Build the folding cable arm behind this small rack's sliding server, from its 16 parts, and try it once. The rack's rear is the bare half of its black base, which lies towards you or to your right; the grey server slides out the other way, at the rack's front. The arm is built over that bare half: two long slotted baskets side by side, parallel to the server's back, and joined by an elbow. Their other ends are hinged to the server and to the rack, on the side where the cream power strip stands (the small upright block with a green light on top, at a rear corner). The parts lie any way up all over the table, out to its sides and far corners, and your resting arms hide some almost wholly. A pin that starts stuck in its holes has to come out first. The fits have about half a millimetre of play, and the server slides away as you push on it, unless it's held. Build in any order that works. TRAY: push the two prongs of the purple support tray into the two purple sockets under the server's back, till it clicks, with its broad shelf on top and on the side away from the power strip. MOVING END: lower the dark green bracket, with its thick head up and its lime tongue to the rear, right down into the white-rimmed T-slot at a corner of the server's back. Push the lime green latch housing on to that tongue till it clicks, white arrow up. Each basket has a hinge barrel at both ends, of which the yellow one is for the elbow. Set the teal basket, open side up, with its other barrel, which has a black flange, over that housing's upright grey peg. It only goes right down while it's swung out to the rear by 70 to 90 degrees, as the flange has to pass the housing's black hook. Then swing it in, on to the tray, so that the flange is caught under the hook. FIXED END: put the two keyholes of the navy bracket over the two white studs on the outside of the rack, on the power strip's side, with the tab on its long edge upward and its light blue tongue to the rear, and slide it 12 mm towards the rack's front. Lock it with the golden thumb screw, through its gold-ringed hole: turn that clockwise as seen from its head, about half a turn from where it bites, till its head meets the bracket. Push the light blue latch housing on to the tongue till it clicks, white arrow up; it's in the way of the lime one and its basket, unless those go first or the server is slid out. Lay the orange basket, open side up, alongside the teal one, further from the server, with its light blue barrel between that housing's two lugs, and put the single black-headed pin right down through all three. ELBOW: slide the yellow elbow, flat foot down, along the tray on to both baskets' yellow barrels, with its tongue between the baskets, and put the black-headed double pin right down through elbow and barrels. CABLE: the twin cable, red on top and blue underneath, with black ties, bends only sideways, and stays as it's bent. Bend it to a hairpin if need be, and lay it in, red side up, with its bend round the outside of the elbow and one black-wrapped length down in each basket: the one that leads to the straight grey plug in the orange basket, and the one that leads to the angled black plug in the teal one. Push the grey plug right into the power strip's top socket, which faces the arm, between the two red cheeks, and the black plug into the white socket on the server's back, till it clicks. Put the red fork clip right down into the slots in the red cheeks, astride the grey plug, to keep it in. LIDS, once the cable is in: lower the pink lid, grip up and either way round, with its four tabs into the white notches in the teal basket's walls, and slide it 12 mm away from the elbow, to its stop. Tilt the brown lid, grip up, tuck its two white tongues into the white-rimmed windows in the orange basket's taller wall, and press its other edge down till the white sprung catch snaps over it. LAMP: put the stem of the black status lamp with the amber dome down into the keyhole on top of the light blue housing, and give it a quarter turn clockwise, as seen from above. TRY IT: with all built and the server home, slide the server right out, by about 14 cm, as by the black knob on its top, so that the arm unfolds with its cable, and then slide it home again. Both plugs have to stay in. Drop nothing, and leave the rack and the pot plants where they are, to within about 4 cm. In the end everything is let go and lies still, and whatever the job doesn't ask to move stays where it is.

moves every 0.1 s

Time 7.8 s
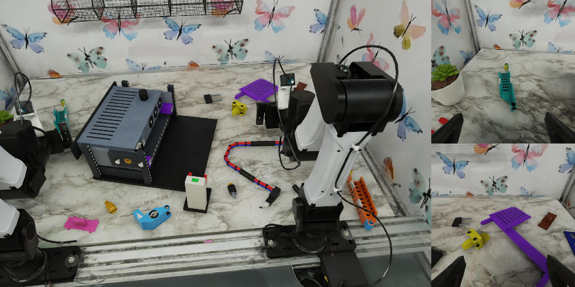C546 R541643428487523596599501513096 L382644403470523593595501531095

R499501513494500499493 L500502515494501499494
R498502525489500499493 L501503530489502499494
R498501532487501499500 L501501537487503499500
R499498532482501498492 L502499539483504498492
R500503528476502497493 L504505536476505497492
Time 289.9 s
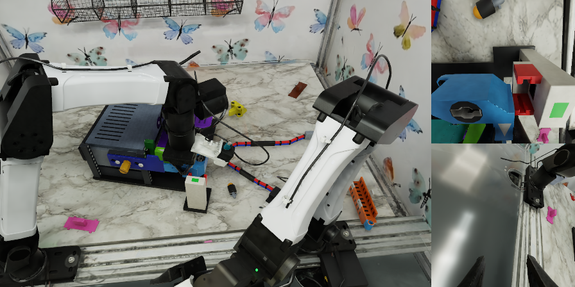C546 R472651297415553505475452584050 L480647369498600501484501401017

L493500501
L493497501499500499490
L493495501
L492493502
L491492502
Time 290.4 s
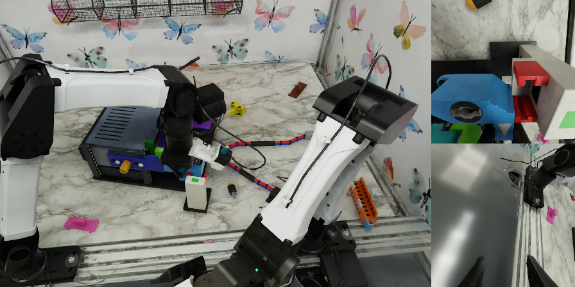C546 R472651297415553505475452584050 L478650369496600500484499401017

L491489502
L494487501500501496490
L496486501501501496490
L497486501501500497490
L496487502
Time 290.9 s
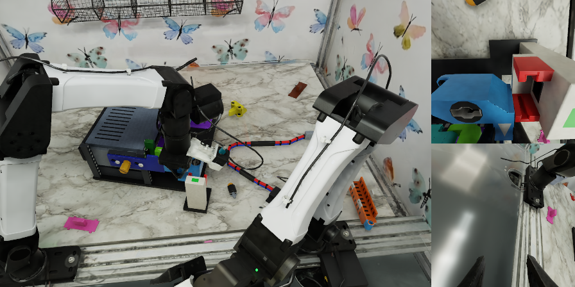C546 R472651297415553505475452584050 L477650369497600500484499401017

L496487501
L496487501
L497488501
L496492501
L496497500
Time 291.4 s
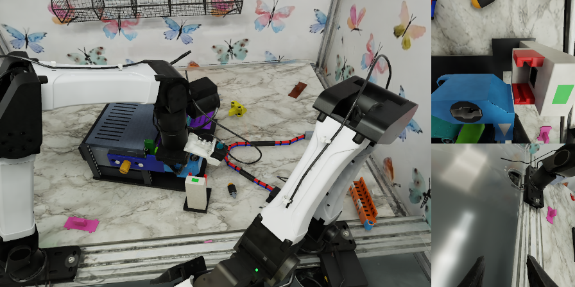C546 R472651297415553505475452584050 L476647370500600501484501401017

hold
hold
L502501499
L502501499
L502501499
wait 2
L496501501
L491501502
L487501503
L483500503
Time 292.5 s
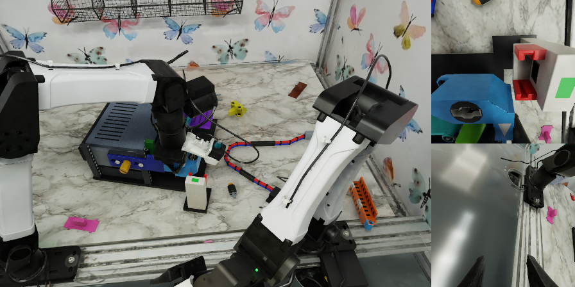C546 R472651297415553505475452584050 L475647370500600501483501401017

L480501503
L482501502500500502490
L488501501
L488501500500500503490
L485501500499500504490
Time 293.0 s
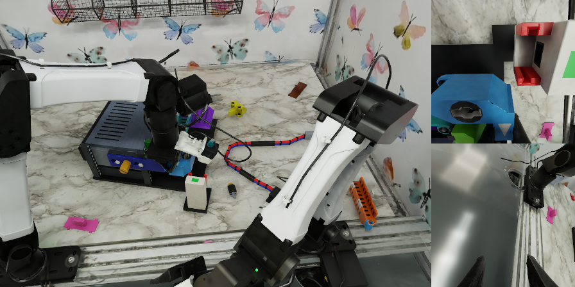C546 R472651297415553505475452584050 L472647371500600501483501401017

L484501500499500504490
L481501500499499505490
L478502500499499506490
L478502500499499507490
L479502500499499507490
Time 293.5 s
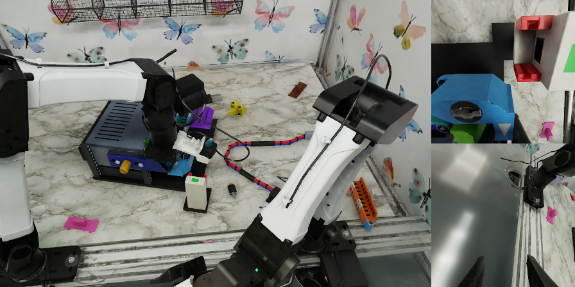C546 R472651297415553505475452584050 L471647371501600501483501401017

L480502499499499507490
L480502499499499507490
L480502499499499507490
L482502499499499507490
L489501498499500505490
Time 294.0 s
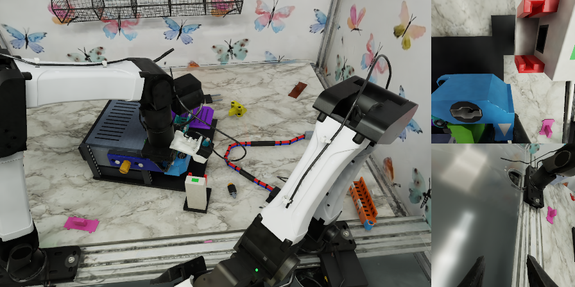C546 R472651297415553505475452584050 L469647372499600500484500401017

L489501498500500505490
L489501498500500505490
L490501498499500505490
L490501498499500505490
L490501498499500505490
L490501498499500505490
L490501498499500505490
L490501498499500505490
L490501498499500505490
L493501498500500503490
L496501499500500502490
L497501499
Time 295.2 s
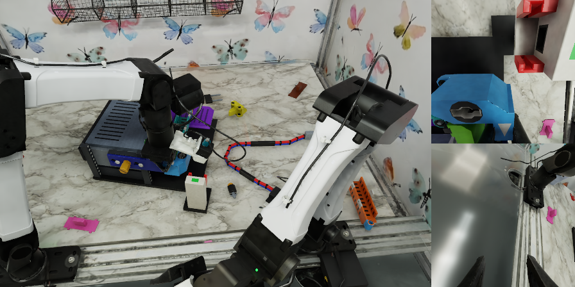C546 R472651297415553505475452584050 L469647372500600500484500401017

L500501500500500500490
L503501501500500499490
L505501501500500498490
L505500501
L505500501
L505500501
L505500501
L505501501
L504500501
L504500501
L504500501
L504500501
L504500501
L504500501
L504500501
L504500501
L503500501
L501500501500500500490
L501500501500500500514
L501500501500500500506
hold
L506500501
L509500501
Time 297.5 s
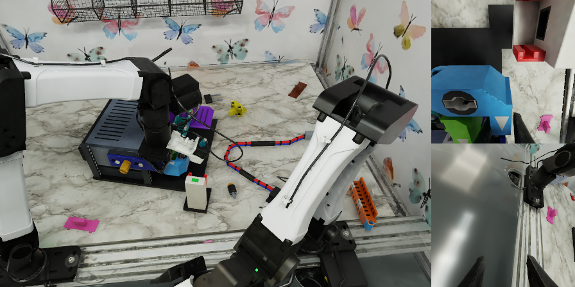C546 R472651297415553505475452584050 L466647371497600499484499401023

L508500501
L508500501
L507500501
L505500501
L504500500
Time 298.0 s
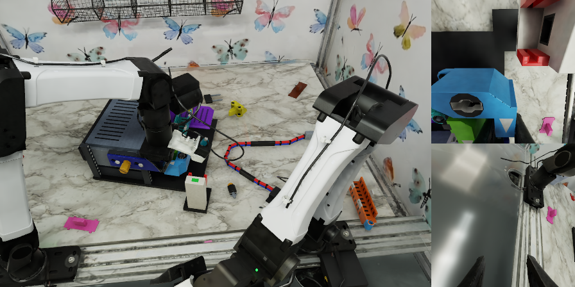C546 R472651297415553505475452584050 L467647372498600501484500401023

L503500500
L502500499
L502500499
hold
hold
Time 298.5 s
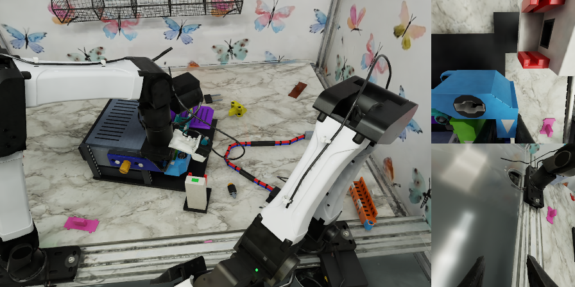C546 R472651297415553505475452584050 L468647372499600501484500401023

hold
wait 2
R501485498501502499500 L500493499
R503471496501503498500 L501485499
R503456494501505498500 L500479499
R503465496500504498500 L499484498
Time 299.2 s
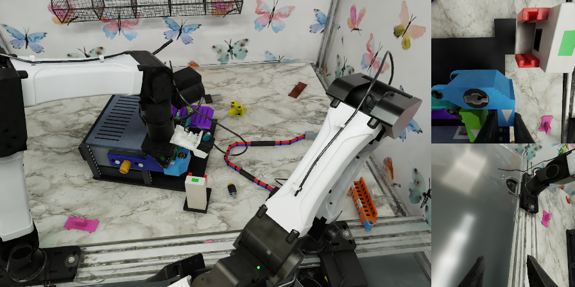C546 R471640294415552505476453585050 L469643372500600501484501401023

R509472505503505496500 L497484499
R515478512505505493500 L496482498
R518468512505505494500 L497478498
R513471508503505497500 L495484497
R515472512504505497500 L494493496
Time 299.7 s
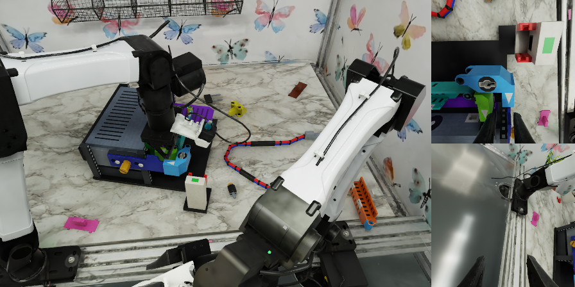C546 R474627295416554508479454586050 L471635373502600502483502401023

R518475517505505495500 L492500496499500503500
R521468519505505495500 L493501497
R516472515503504497500 L495501498
R518475520504504497494 L495501498
R521480527505505496494 L495501498
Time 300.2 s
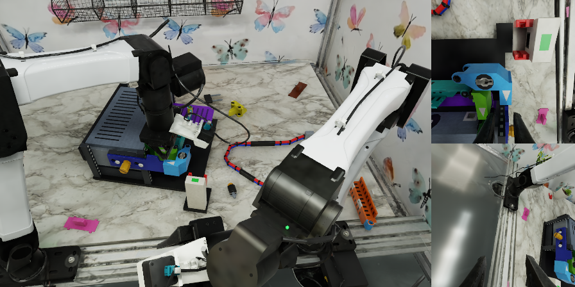C546 R480617299418556512480453586046 L470635372501600501483501401023

R525475531505505496500 L496501498
R519478525504505498500 L496501499
R519480528505506497500 L497500499
R519485533506507495500 L498499500
R522482539506508495500 L499498501
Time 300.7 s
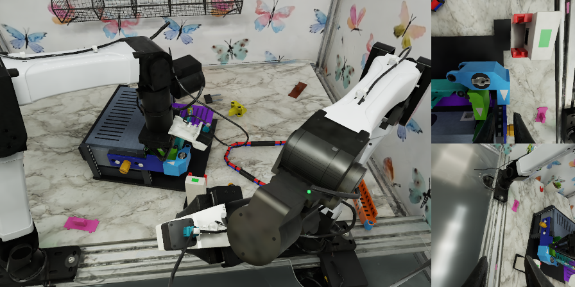C546 R487608308421558517483451586044 L469636372499600500483500401023

R517484532504507497500 L500498501
R516487536505508496500 L500498500
R516492540506510494500 L500498500
R517492546506512492500 L500498500
R515493534504508494500 L500498500
